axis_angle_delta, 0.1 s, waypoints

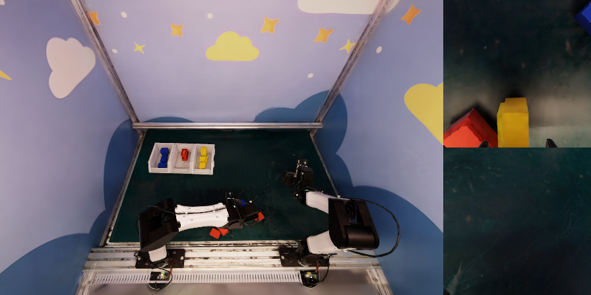R 369 -350 63, 76 -20 -62, -27 -96 -1, 97. L 142 10 54, 27 1 -96, 0 -100 -1, 40. Camera -113 48 908, 63 -1 -78, -1 -100 0

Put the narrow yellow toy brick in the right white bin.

right position: 0.0 0.0 0.1; rotation: 0.38 -0.88 -0.27 0.1
left position: 0.4 0.1 -1.2; rotation: -0.16 0.03 0.99 0.5; gripper: 3.9
